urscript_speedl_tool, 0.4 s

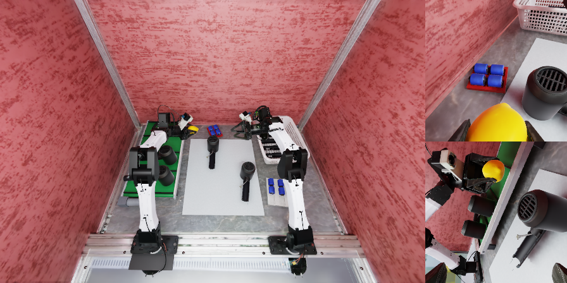R 131 707 633, -96 29 1, 27 89 36, 90. L -111 741 690, 79 39 46, 48 6 -88, 44. Camera 893, 1 78 63, 100 -1 0

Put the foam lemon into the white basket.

speedl(in_tool([0.001, -0.003, 0.001, 0.00, 0.00, 0.00]), a=5) # right
rq_move(0) # right
speedl(in_tool([0.085, 0.181, 0.166, -0.46, 0.46, 0.42]), a=5) # left
rq_move(144) # left
